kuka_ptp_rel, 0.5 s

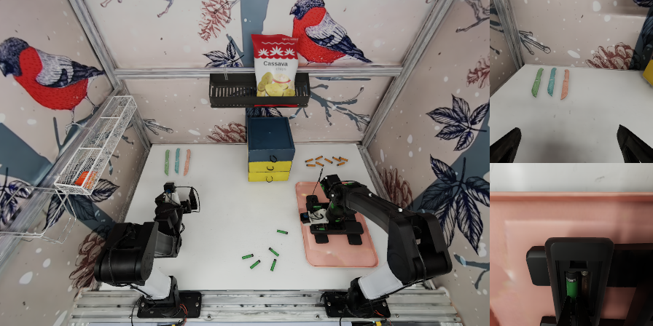R joints 12 90 55 -55 2 -78, 250 -259 50, -2 -1 -100, 100 -2 -2, 6. L joints 2 89 13 67 -2 -2, 371 318 120, 98 6 -18, 7 -100 2, 95. Camera -116 53 880, 64 1 -77, 0 -100 -1

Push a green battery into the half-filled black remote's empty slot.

R: PTP_REL {A1 8.21, A2 -0.11, A3 7.14, A4 -6.88, A5 0.13, A6 10.87}
R: GRIP(30.8)
